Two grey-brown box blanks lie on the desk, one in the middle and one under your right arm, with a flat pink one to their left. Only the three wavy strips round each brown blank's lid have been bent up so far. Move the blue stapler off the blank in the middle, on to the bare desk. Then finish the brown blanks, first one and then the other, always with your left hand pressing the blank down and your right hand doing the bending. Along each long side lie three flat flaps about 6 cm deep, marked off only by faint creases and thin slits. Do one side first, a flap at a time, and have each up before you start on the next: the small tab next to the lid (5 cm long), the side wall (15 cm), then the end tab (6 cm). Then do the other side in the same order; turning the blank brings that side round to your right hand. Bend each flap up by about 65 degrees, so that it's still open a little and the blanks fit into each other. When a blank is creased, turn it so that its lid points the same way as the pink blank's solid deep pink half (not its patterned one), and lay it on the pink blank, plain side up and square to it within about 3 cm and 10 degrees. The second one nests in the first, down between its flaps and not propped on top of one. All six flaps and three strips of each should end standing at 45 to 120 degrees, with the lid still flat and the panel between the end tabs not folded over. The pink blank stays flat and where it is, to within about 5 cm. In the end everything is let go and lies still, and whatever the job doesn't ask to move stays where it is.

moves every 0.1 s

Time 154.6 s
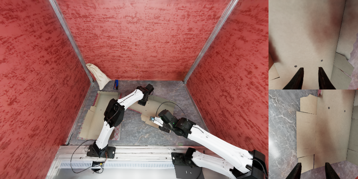C551 R555672311492590544533461586040 L524682359506596528539472588025

R467507517509501504500 L530529528500505488500
R463509516509500503500 L531532530500505488500
R460511517509500504500 L527535527500505489500
R459510519510500504500 L524535522500504491500
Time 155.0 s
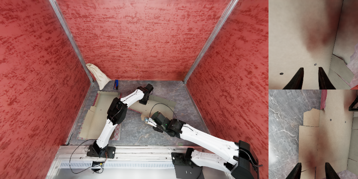C551 R543677313490587548531457585040 L530689366514595528539469587025

R461509520510501505500 L521530518501504492500
R459510521511500505500 L518528514501504493500
R457510522512500506500 L514528510501503494500
R459508522511500507500 L510528508500502495500
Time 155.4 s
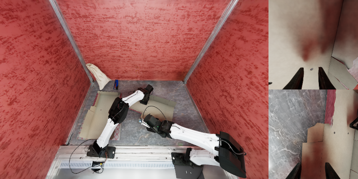C551 R533684316488584553528452583040 L533694369518594529539466586025

R461510522511500507500 L506535504499502496500
R465509523511500508500 L505536503499502497500
R469508521511500507500 L504535502499502497500
R476508519509500506500 L504535502499502497500
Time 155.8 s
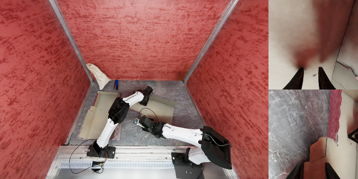C551 R525690319484580557529448581040 L533697368519594530538465585025

R482507516508500505500 L503541500498502497500
R488508514507500504500 L502545499498502498500
R492507511505500502500 L502546499497502499500
R495507509504500501500 L502549499496502499500
